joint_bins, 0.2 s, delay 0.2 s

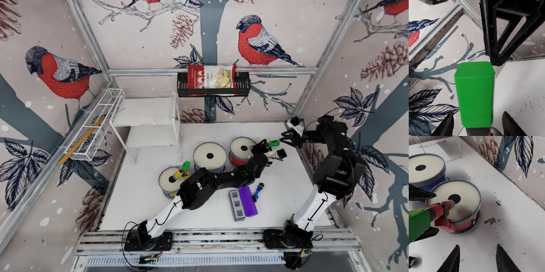R joints -26 112 102 -70 -57 -81, 420 -351 225, 43 73 -53, 86 -51 1, 39. L joints -63 142 108 35 -31 47, 386 -264 207, 85 -53 0, -36 -58 -73, 51. Camera -124 59 879, 65 -1 -76, -1 -100 0

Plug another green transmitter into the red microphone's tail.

128 128 128 128 128 128 107 128 128 129 127 128 128 140
